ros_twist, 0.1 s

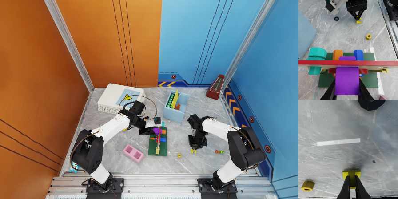R 201 -223 28, -19 2 -98, -6 -100 0, 11. L 261 37 143, -4 -70 -71, -100 7 -1, 34. Camera -127 61 900, 64 0 -77, 0 -100 0

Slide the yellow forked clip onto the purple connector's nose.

right_twist: {linear: {x: 0.016, y: 0.035, z: 0.112}, angular: {x: 0.23, y: -0.28, z: 0.21}}
right_gripper: {position: 0.000}
left_twist: {linear: {x: 0.000, y: 0.000, z: 0.000}, angular: {x: 0.00, y: 0.00, z: 0.00}}
left_gripper: {position: 0.000}
